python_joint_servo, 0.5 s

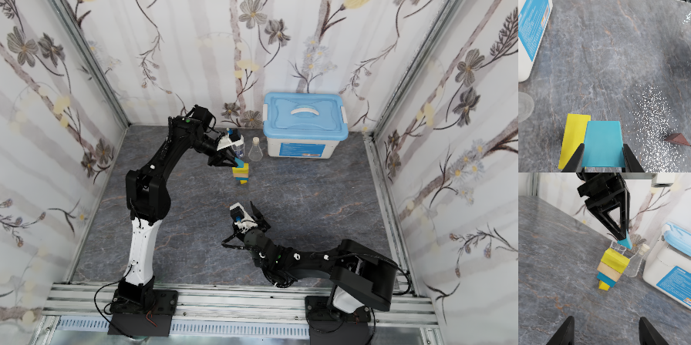R joints 65 89 32 43 45 -12, 266 0 166, 92 34 -19, 39 -84 37, 50. L joints -15 136 131 -72 51 62, 448 49 173, -7 -77 -64, -99 -3 14, 29. Camera -112 -39 974, 54 0 -84, 3 -100 2
right.servo_j([1.142, 1.557, 0.555, 0.753, 0.779, -0.213])
right.gripper.move(0.050)
left.servo_j([-0.262, 2.369, 2.287, -1.257, 0.888, 1.083])
left.gripper.move(0.029)

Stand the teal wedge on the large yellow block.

right.servo_j([1.258, 1.752, 0.904, -0.060, 1.035, 0.643])
right.gripper.move(0.051)
left.servo_j([-0.249, 2.464, 2.441, -1.301, 0.778, 1.200])
left.gripper.move(0.018)
